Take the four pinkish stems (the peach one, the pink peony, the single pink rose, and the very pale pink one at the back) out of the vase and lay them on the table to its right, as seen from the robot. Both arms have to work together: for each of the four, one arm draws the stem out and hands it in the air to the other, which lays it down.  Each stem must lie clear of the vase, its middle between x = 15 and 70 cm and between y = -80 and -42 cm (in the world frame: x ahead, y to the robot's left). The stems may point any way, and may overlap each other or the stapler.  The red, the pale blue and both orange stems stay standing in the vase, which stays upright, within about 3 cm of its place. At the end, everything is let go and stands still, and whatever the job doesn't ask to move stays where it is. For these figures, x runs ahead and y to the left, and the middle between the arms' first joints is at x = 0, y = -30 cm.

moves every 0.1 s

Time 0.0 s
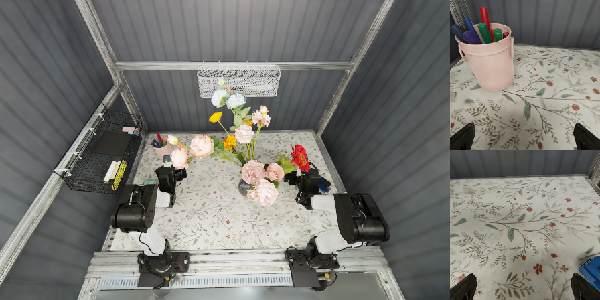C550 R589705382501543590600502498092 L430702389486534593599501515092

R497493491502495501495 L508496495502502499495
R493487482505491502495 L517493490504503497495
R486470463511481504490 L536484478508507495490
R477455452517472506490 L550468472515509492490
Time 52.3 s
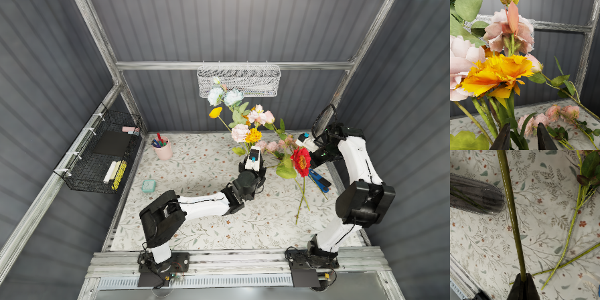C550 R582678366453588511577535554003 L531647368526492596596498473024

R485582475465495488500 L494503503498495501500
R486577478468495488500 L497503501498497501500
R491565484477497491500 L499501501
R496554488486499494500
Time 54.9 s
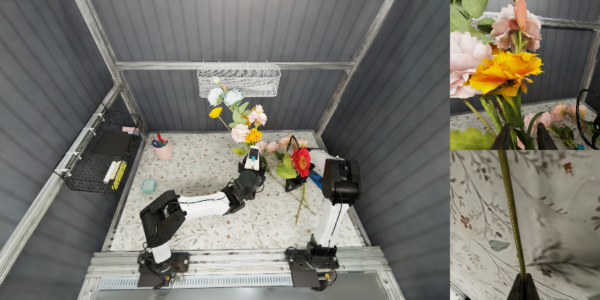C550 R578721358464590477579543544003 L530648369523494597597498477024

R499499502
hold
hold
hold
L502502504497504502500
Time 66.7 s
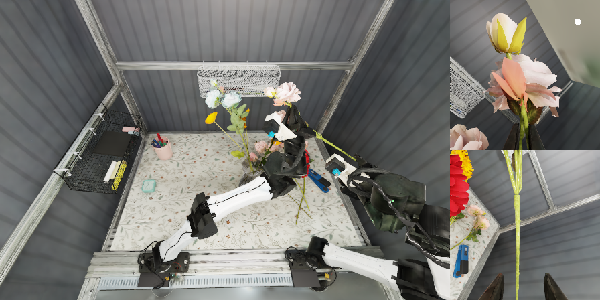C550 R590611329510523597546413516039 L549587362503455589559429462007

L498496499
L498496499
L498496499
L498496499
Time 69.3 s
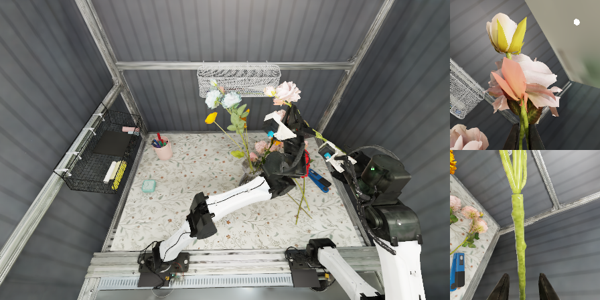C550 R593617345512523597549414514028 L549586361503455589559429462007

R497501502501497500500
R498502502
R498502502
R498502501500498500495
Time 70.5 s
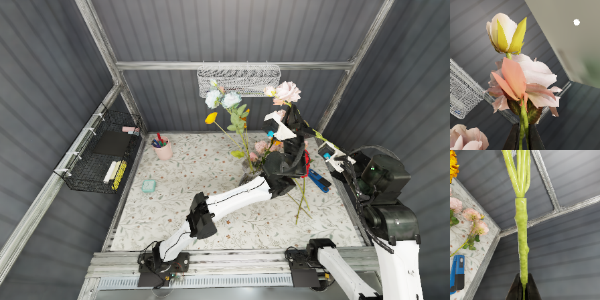C550 R593617345510523597549414515004 L549586361503455589559429462007

hold
hold
R500500500500500500505
hold
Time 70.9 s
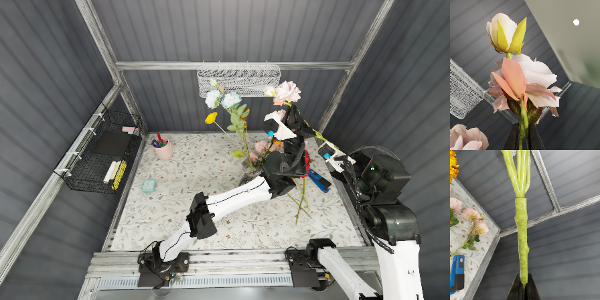C550 R593617345510523597549414515004 L549586361503455589559429462007

hold
L500500500500500500517
L500500500500500500517
L500500500500500500512
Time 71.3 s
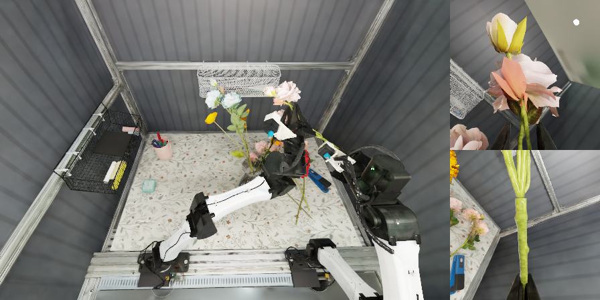C550 R593617345510523597549414515004 L549586361503455589559429462023

hold
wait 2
L500505491
L499509482
R507508497497503504500 L482510470493499503510
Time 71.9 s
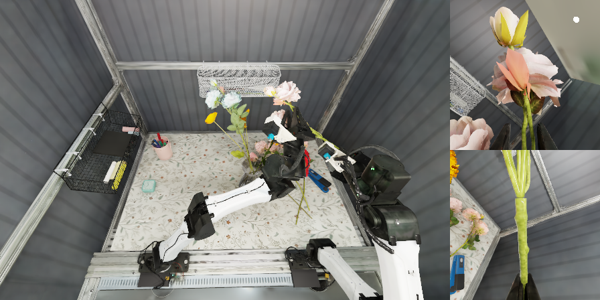C550 R593617345510523597549414515004 L549589359506456589561431462026

R514515494494506508500 L463507461486498505510
R529532486488513516500 L440498467481497508511
R538546480483518524500 L425488477479496508506
R540558476479519530500 L423499486480498512500
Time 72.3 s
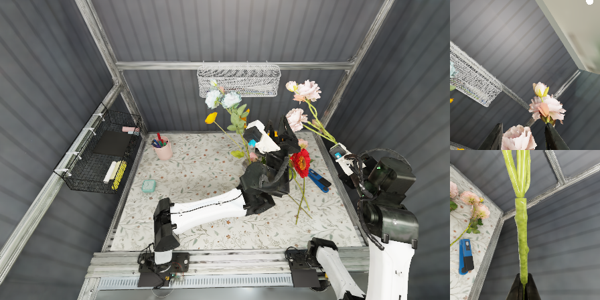C550 R605624340526533591562422511004 L531585347510469595566431471038

R536563475478518534500 L431520491480501519500
R527571479476512534500 L441542493480504526500
R520579482474507534500 L447550495481506529500
R501587487470493528500 L447551492481506530500
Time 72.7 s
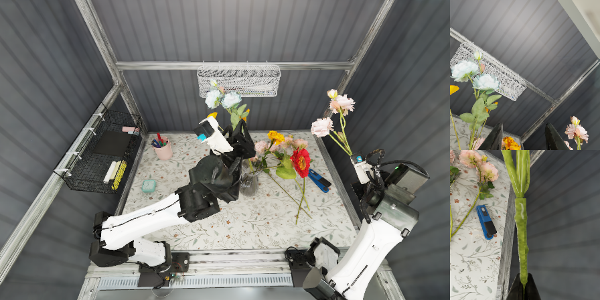C550 R621644333532561572584446509004 L504587343517486598577439478038

R485589490469481521500 L446549489482507529500
R474588492469473516500 L444546485481503529500
R474586490470471512500 L442546483481500529500
R475583490470469510500 L447542483481497527500
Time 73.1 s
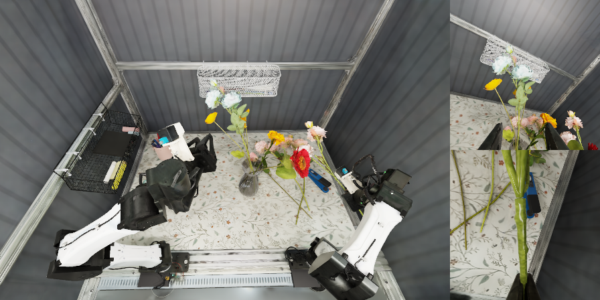C550 R617673331506585552586469541004 L482595337522505597588455483038

R478583489470469509500 L449537485483495525500
R483577488473473507500 L461530489487495520500
R487572489476476505500 L472525493490495516500
R492556492485483502500 L485517498494496511500
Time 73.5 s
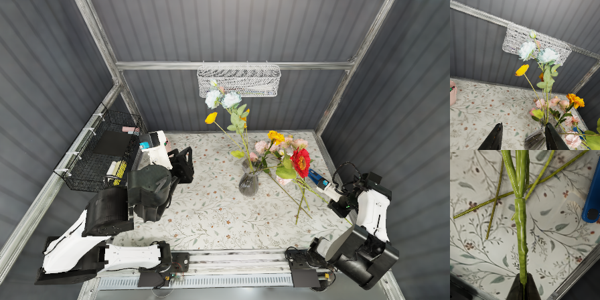C550 R612699329486596524574494567004 L469602332519520596594468488038

R495547495491489501500 L493508500497496506500
R498540496496494500500 L499505503499497504500
R498538497498497501500 L501501504500497502500
R497535498 L502499504500497501500
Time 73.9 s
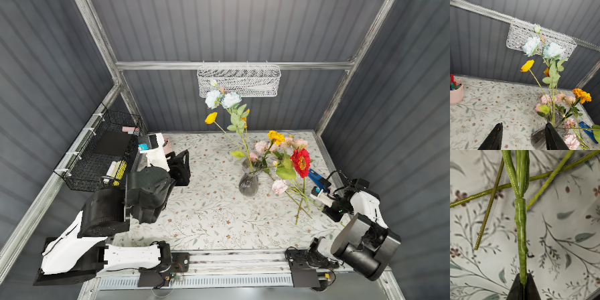C550 R611713328486597519570496572004 L467604331518523596595472489038

R497532499 L502499504500496501500
R497523499 L503499504500497500500
R497516499 L502499503501497500500
R496509498 L499498502
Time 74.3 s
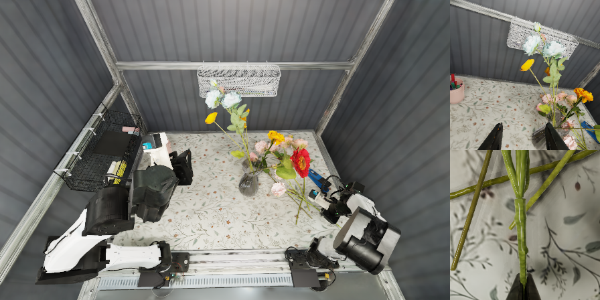C550 R612719329487597521570494571004 L469604332517523596596473490038

R494506495498498502500 L497497501
R492504493496498503521 L498498501
R491504491496498504521 L499498500
R491503491496498504514
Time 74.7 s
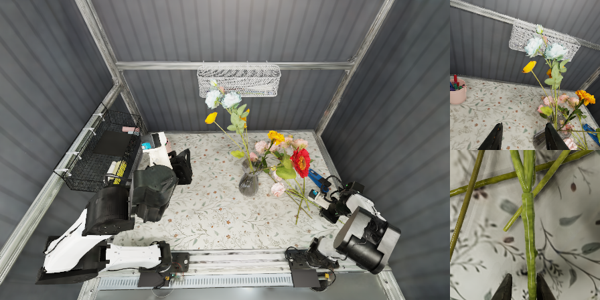C550 R613720330488597522569492572023 L468604332515523596596473491038

R491503491495498504500
R491503491495499504500
R492503492496499504500
R495495494497499503500
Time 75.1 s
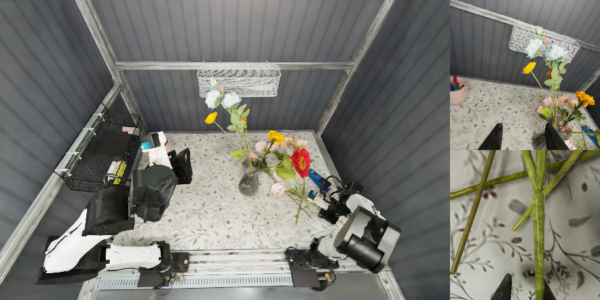C550 R611721328486597519569496573024 L468603333515522596596472491038

R498487495 L501501500
R501468496500500501505
R505450499501501499505
R505432500502501497512
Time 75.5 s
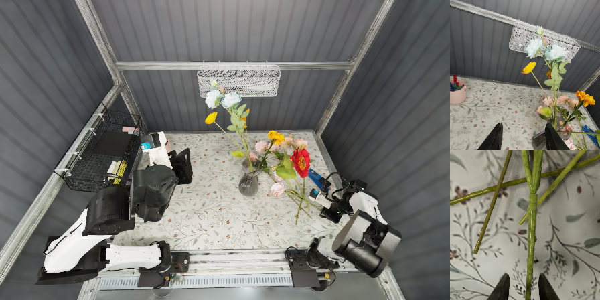C550 R611712328485597518567497574030 L468603333515522596596472492038

R502425496500502498510
R497429491498502499508
R494436488496502500500
R493454487495502501500
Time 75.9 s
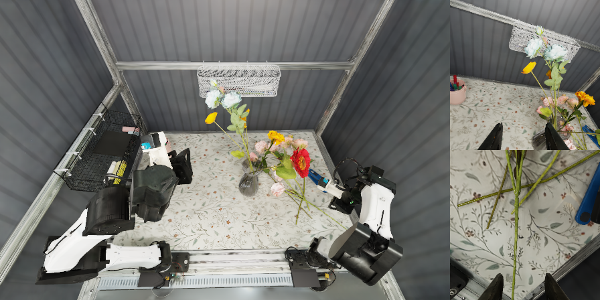C550 R613689329489597521567492574040 L468603333515522596596472492038

R494468488495502501500
R495484490496502501500
R498491493497502501500
R500495497
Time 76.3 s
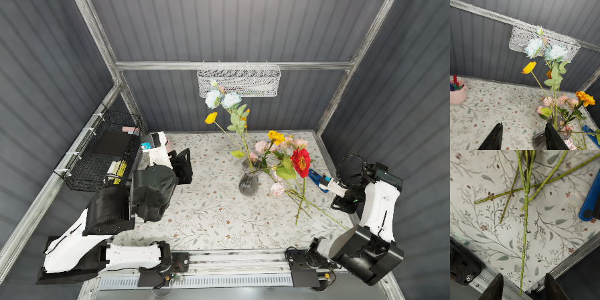C550 R611685326487598517567496574040 L468603333515522596596472492038

R502495500
R503494501
R504494502501502498500
R504495502
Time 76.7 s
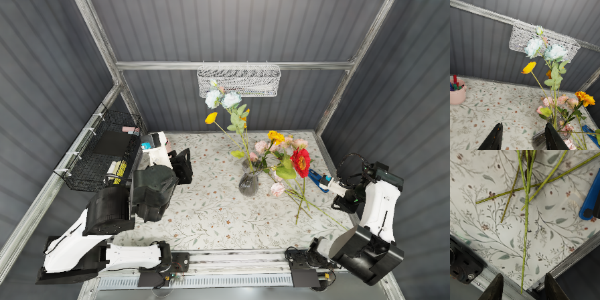C550 R611684326487598517568496573040 L468603333515522596596472491038

R503498501
hold
hold
hold
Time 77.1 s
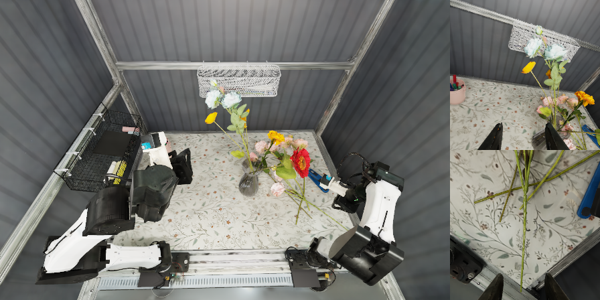C550 R611683326488598517568496573040 L468603332515522596596472491038

hold
hold
hold
hold
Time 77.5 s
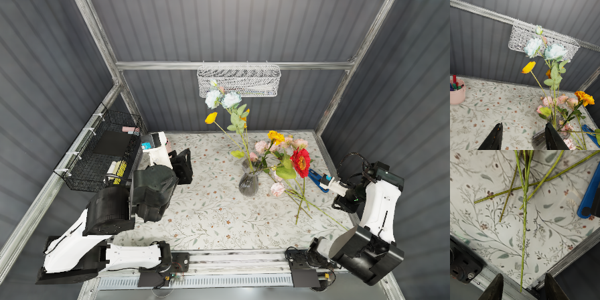C550 R611683326488598517568496573040 L468603332515522596596472491038

hold
hold
hold
hold
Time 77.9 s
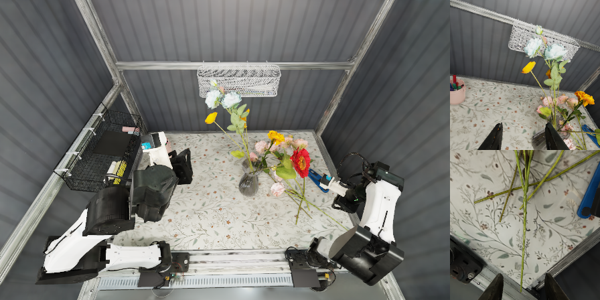C550 R611683326488598517568496573040 L468603332515522596596472491039

hold
hold
hold
hold
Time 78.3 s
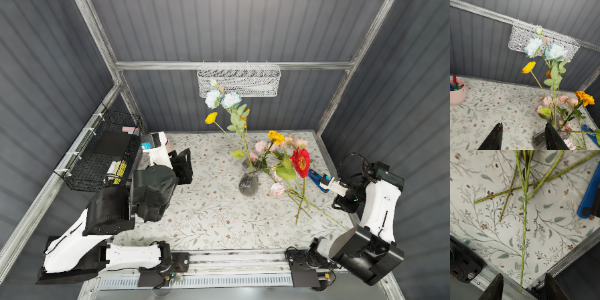C550 R611683326488598517568496573040 L468603332515522596596472491039

done
